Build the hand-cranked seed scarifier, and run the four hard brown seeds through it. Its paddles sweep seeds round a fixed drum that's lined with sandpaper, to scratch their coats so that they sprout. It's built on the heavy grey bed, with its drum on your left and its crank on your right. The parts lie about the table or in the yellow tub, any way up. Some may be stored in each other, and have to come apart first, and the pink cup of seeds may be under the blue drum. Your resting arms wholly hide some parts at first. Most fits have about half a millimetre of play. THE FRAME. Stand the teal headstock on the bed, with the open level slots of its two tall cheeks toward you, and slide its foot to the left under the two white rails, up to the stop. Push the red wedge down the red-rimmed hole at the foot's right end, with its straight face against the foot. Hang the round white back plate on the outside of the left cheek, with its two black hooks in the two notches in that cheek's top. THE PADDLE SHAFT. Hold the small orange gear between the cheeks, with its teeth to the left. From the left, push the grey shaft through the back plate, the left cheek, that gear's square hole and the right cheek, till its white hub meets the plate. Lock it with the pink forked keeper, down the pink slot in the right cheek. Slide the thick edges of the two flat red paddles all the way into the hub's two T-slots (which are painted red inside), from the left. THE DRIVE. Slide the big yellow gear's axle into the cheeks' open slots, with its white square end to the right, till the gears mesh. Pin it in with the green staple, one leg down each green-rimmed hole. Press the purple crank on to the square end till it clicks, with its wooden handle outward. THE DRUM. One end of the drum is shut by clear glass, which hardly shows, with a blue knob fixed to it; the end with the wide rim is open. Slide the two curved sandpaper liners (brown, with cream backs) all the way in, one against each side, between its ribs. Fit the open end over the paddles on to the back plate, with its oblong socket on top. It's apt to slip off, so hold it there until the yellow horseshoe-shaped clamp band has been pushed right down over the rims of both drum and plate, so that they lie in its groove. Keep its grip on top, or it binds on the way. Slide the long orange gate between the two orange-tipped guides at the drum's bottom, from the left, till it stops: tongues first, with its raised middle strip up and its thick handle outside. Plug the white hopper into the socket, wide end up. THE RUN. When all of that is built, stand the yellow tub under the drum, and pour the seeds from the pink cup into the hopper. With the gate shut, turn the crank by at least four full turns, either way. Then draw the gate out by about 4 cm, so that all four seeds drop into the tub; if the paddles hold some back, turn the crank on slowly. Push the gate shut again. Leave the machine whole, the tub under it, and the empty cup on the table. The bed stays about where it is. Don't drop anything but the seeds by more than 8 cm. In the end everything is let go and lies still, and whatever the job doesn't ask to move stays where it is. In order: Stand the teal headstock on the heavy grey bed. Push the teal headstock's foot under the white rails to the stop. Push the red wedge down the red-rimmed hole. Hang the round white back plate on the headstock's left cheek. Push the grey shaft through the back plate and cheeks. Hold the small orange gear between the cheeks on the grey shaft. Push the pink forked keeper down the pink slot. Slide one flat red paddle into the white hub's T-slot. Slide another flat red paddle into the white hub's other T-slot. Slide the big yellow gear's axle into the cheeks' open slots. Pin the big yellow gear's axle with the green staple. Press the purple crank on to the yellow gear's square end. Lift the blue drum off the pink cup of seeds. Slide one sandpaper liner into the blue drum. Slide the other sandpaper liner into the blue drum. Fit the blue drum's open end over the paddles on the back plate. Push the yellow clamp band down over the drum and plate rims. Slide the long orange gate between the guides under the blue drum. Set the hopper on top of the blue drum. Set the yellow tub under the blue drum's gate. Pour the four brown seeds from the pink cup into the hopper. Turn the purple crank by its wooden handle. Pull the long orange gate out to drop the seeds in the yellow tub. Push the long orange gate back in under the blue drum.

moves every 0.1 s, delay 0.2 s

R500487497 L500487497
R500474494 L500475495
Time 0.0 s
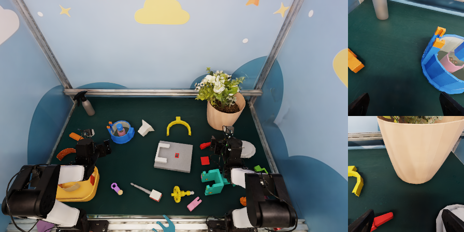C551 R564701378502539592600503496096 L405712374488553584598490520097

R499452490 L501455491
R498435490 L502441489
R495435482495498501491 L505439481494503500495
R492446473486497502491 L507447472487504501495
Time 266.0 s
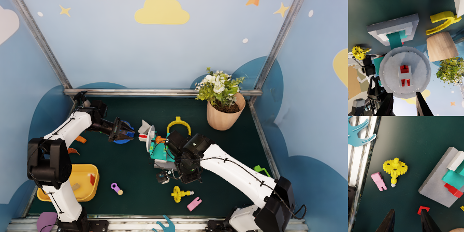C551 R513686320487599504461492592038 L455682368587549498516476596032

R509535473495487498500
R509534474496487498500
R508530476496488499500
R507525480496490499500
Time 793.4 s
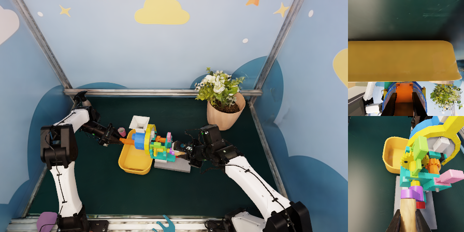C551 R508681343426561528515474595020 L438703373582556487516500599022

L499502500
L499502500
hold
hold
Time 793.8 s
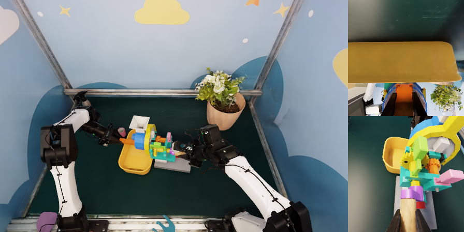C551 R508681343426561528515474595020 L438703373582556486516500599022

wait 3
L501500499
L502498499
L504498499
L505498499
L505498499
L507498499
L507498499
L506498499
L506498499
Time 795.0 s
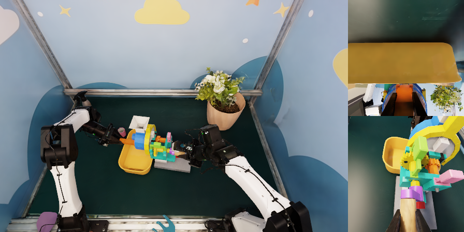C551 R508681343426561528515474595020 L438703373581557486516500599022

L506498499
L506498499
L506498499
L506498499
L506498498
L504499499500500500514
L501500500500500500512
L502496499499499498507
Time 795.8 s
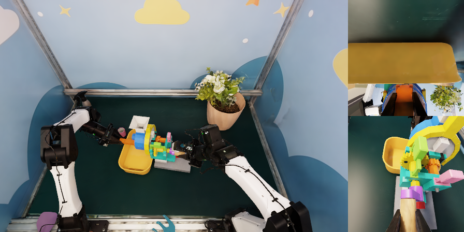C551 R508681343426561528515474595020 L438704373580558487517500599024

L505489497497498494500
L508485496496498492500
L509483496496497491500
L510482496496497490500
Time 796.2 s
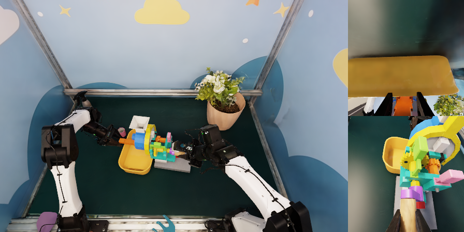C551 R508681343426561528515474595020 L436708374575565487519498598034

L510480496496497490500
L510480496496497490500
L510481496497497490500
L508484498498498492500
